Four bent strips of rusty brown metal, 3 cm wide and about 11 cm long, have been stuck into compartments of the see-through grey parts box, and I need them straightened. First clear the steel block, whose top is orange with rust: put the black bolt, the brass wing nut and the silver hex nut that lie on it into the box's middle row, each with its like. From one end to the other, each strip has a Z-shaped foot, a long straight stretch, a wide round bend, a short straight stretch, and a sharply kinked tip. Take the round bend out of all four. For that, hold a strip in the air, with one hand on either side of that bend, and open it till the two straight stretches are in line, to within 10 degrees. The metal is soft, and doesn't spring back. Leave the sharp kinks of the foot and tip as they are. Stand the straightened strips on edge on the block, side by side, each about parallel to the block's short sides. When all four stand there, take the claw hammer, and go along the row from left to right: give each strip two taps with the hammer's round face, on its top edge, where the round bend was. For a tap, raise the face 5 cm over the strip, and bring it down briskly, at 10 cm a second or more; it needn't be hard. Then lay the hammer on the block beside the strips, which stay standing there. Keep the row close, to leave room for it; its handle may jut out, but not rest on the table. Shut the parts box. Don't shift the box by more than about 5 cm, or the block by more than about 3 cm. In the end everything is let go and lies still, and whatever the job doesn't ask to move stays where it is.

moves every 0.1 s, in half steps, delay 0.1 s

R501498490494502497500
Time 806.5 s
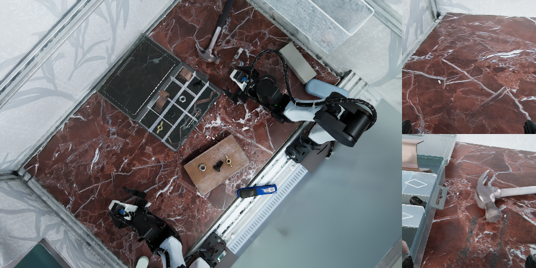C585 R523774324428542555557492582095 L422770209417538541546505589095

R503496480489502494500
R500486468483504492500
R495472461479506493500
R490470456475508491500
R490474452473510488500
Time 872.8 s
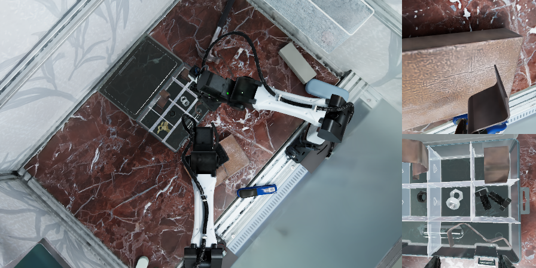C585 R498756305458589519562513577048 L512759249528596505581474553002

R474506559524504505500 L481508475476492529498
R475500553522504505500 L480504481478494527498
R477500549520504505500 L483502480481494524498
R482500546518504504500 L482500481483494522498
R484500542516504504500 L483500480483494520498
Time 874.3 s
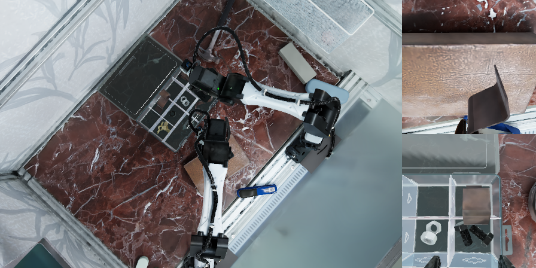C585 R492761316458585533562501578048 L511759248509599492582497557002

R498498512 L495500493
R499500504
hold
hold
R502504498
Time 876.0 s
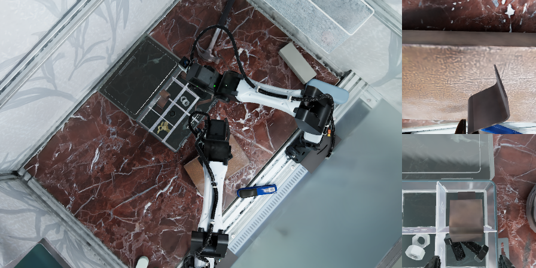C585 R490767321460585535563498578048 L510764246506599488582502558002

R476506511501498506500 L503528508
R476508511 L503526506
R479502509501498506500 L503520504
R481496508501498506500 L503518504
R481494506501498506500 L504518503
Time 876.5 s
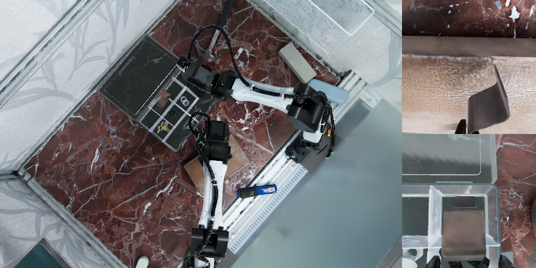C585 R488771322460585535563497578048 L511769246506599488582502558002

R483494506499498506500 L504520501
R483496506 L504520501
R483494504 L504514503
R484490502 L504506503
R484488500499498506500 L501502504
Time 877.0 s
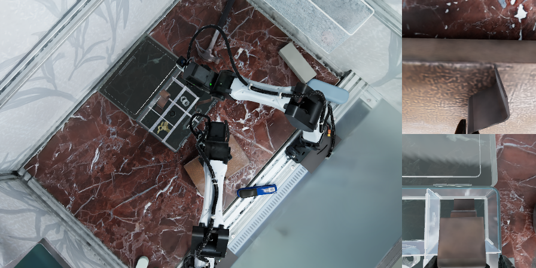C585 R488773323460585535563497578048 L511772245506599488582502557002

R486486500499498506500
R486486500499498506500
R488488498
R492494499
hold
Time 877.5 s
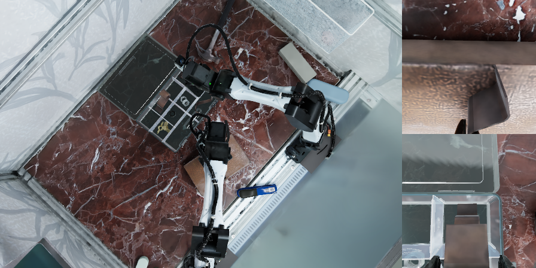C585 R486771324458584535562498578048 L511773245506599489582501557002

hold
hold
hold
hold
R500500500500500500460 L500498500498500502514
R500500500500500500460 L500498500498500502511
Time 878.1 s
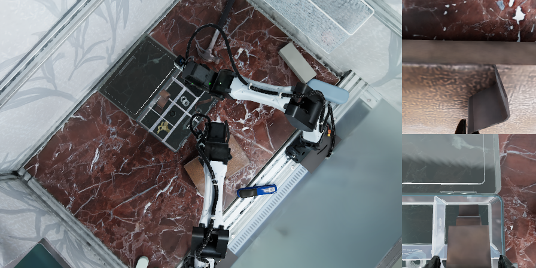C585 R486771323457584535562499579039 L511773245506599489582501558003

R500500500500500500472 L500498500500500500508
R502500500500500500472
R502500500500500500472
hold
R504494499499500496490 L500488498
R509486495497500494490 L500476498498500500500
R513468492491500489490 L500452498
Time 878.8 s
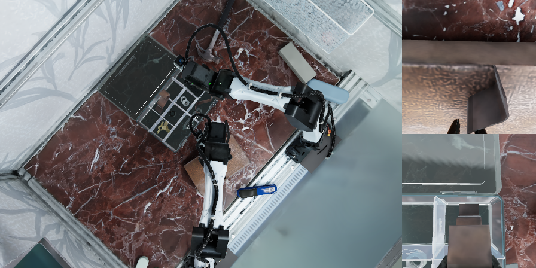C585 R486771323458584535562499579029 L511773245506599489582501558012

R520452489488500484490 L500428500
R524442485485502480490 L502432498501494496500
R532442484481502475490 L503444492501490494500
R539450481480502471490 L504462486500478486517
R545458478478502469490 L505462493505468478517
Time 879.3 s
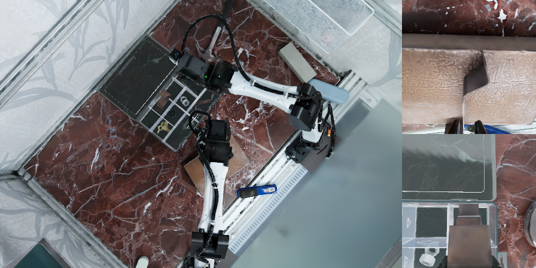C585 R484757323460586531561500579029 L512764247508599491580499560016

R547466478482500469490 L499448494510460473509
R545472478486498472490 L487440492510456471500
R541486483497486475490 L469434492508454469500
R532496486509476479490 L459434490508452469500
R528506490521466481490 L461440493504452468500
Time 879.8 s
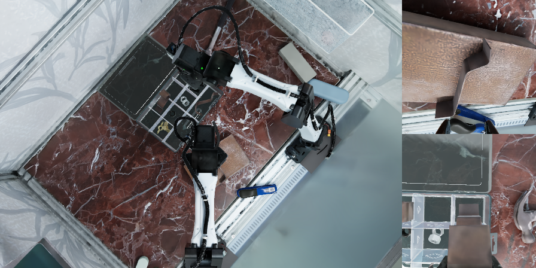C585 R486747322467591526559498581029 L509754246524597500563485577029

R521504495530460484490 L468444496502452468500
R518494498538458489490 L490456501501454466500
R506468497543454498490 L501462508501454466500
R500452498546454502490 L509468509500456468500
R496450499546454502490 L509476505498456467500
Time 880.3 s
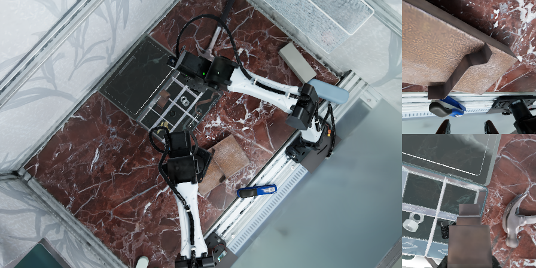C585 R490753322471590531537480591029 L502747246538592509534477591029

R515452494546456500490 L508484503499464474500
R532452484547456498490 L503488504501474480500
R554446471545462498490 L503488506504484486500
R561434464542466502490 L501488506505490491500
R566430460540470503490 L499488504505494493500
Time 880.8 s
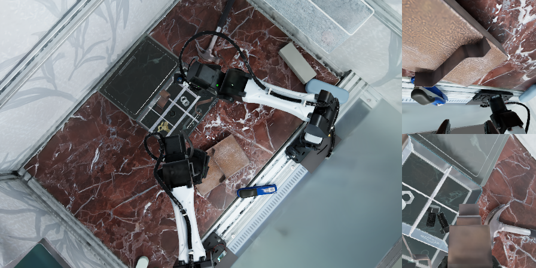C585 R496750319464584542510459591029 L503746246546588514515477596029

R548446472530480502490 L499488504507496495500
R550458470528482500490 L499488504507496495500
R555470463529482498490 L500490502504498497500
R573478449531480494490 L500494502
R553472465524486499490
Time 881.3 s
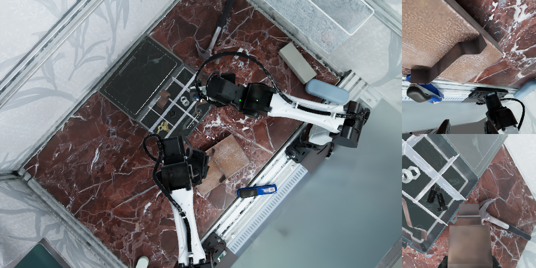C585 R505743312458577548497446584029 L503745246547586516512475596029

R549470466528486502490
R553478463530486500490
R563492450531482494490
R564488442535482495490
R560486443537482497490
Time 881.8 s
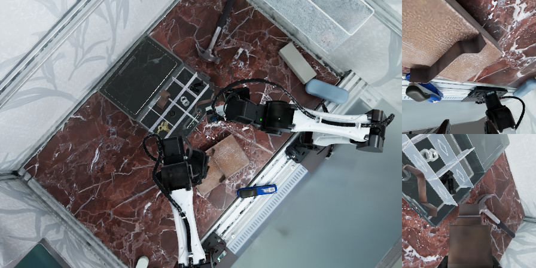C585 R517741301452570553483434573029 L503745246548586517512475596029

R555494449535486497490
R549500448537486495490
R548504446539488495490
R543506451537490495490
R539510453537492495490
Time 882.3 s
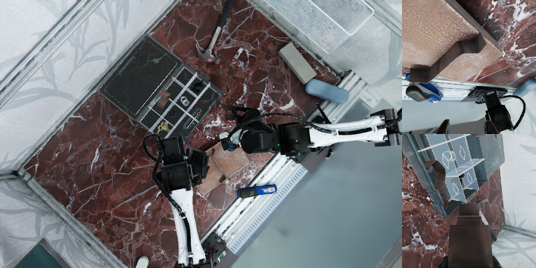C585 R524741285444561556469422554029 L503745246548586517512475596029

R535512452539494495490
R532514456537496497490
R522520453537496495490
R516524454539496495490
R510524453539494495490
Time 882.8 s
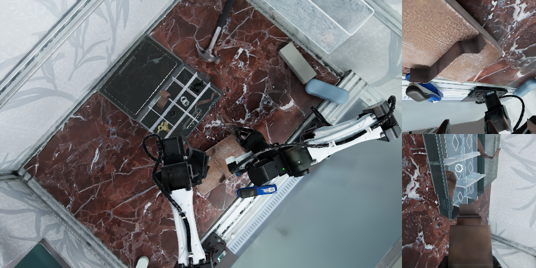C585 R526743270438553558460415534029 L503745246548586517512475596029

R502520452541494497490
R492514453540494499490
R483512447540492501490
R488494466529496506490
R480490467529494508490
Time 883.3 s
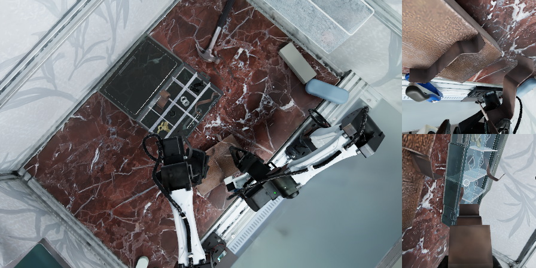C585 R523752256435546561451414512029 L503744246548586517512474596029

R474486466529494508490
R469492458531492506490
R473494462532492504490
R483488478527494506490
R486484484526494505490
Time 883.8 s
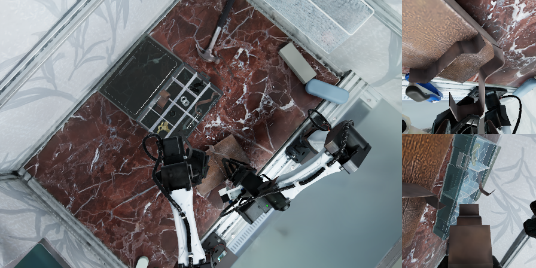C585 R517755247431539561450414499029 L503745246548586517512474596029

R489482488524496505490
R490484487524496503490
R491486489522496503490
R493486491522496503490
R495486493522496503490
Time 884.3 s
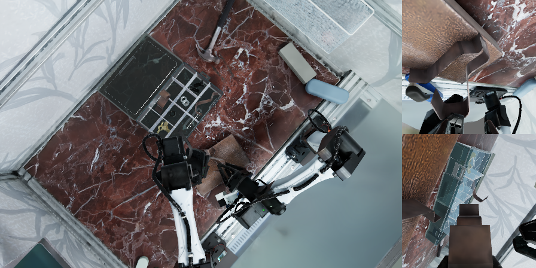C585 R514755243429536561449414492029 L503745246548586517512475596029

R495486491522498503490
R497484496520498505490
R500484498518500504490
R504484503516500504490
R505486505516502504490
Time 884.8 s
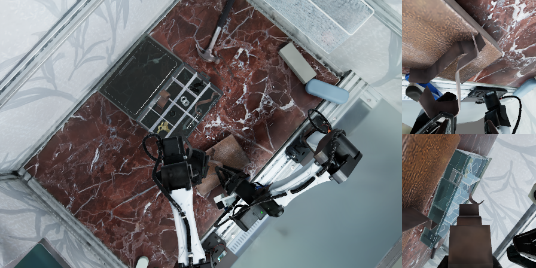C585 R512756241428534560449415487029 L503745246548586517512475596029

R507486505514502504490
R507484505514502504490
R509484507513502506490
R509484507514502504490
R509488509514502504490
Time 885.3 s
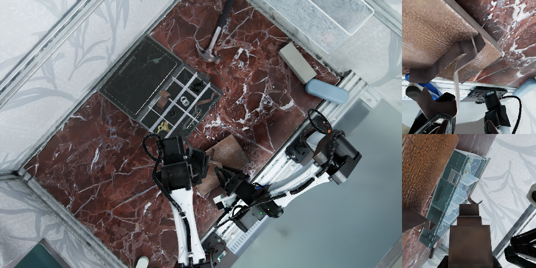C585 R512755241428533561450415486029 L503745246548586517512475596029

R507492509510502501490
R505496507506502501490
R503500504
hold
hold
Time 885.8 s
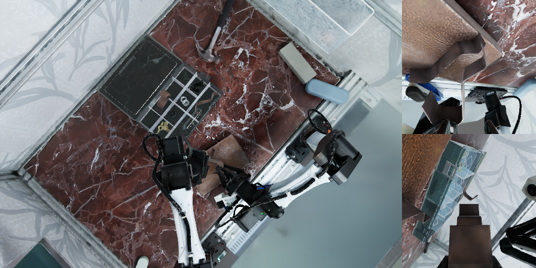C585 R513754242428528563451415482029 L503745246548586517512475596029

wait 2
L502510500502500498500
L506520499
L512534502504500497500
L520542503505500495500
L525538507509500495500
L528528514511498495500
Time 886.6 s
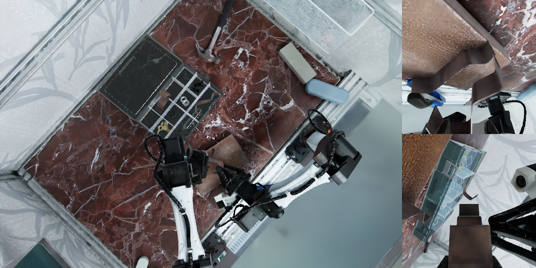C585 R513754242428528563451415482029 L503751245548586515512477597029

L530516516511498495500
L530508514511498495500
L523498511509498495500
L518494504507498495500
L516488504507498495470
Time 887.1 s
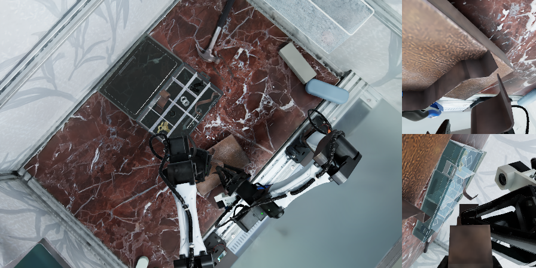C585 R513754242428528563451415482029 L506757247548586517512475596029

L516488500505498495470
L516488500505498495489
L514488500505498495500
L514488502505498495500
L514488502505500495500
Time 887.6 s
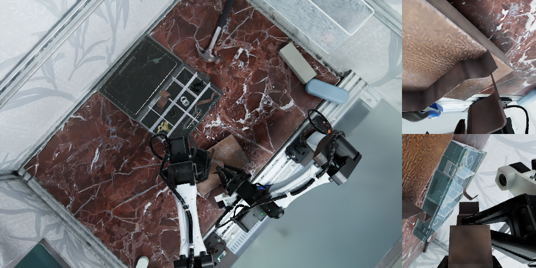C585 R513754242428529563450415481029 L506757247548586517512474596003

R498500502498498502490 L512486504504502497497
R498500500496496501490 L511486506506504497497
R498500500492492501490 L511486506508510497497
R499498496486486498490 L511484506510514497497
R499498492480478495490 L511484508516524500497
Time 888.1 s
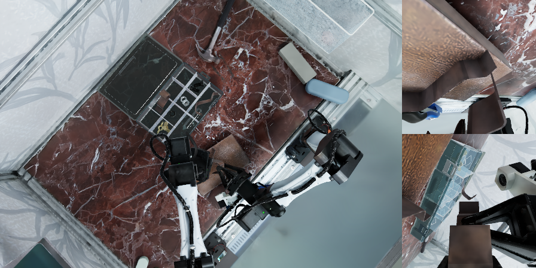C585 R513754242426527562451415479029 L506757247547586518512473596003

R497498490477472493490 L509482509522534501497
R495498489475468493490 L507480511528542504497
R491498489473464492490 L504480513529548506497
R491500489473462492490 L504480513531552506497
R493502489471460490490 L507482511531554506497
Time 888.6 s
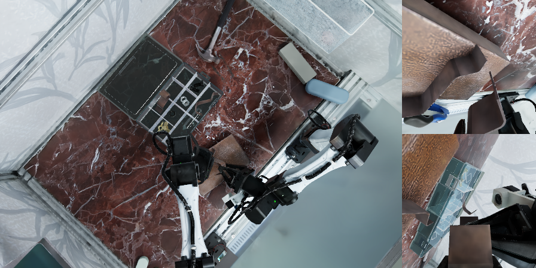C585 R514753242419536546451415480029 L507756249548586520526465590003

R494506487471460490490 L507486509529556508497
R496508487471460490490 L509488509529556508497
R497510490471460488490 L511490508527556508497
R499510490469460488490 L511490506527556508497
R501510490471460488490 L514490504525556507497
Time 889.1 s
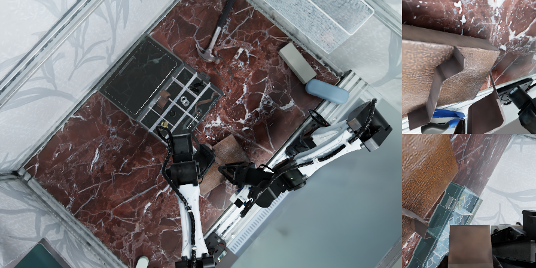C585 R514752241413546520451415480029 L508754251548585522550453573003

R503510490471462488490 L514490502525554507497
R505512491477470491490 L514492500520546505497
R505512491481478491490 L512494498514538504497
R505512495487488494490 L510496497508528501497
R504512499491492495490 L508496497504520501497
